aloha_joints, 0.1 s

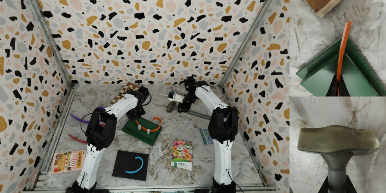R joints 10 132 117 -68 -12 -51, 467 -193 75, 10 21 -97, 88 -48 -2, 25. L joints -30 128 108 -63 -8 -55, 410 94 58, 16 5 -99, 43 -90 2, 3. Camera -125 75 882, 65 -4 -76, -1 -100 4
[-0.525, 2.239, 1.884, -1.104, -0.131, -0.963, 0.04, 0.166, 2.299, 2.043, -1.184, -0.201, -0.890, 0.26]

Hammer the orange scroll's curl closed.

[-0.525, 2.248, 1.884, -1.117, -0.138, -0.953, 0.00, 0.166, 2.296, 2.061, -1.177, -0.207, -0.898, 0.00]
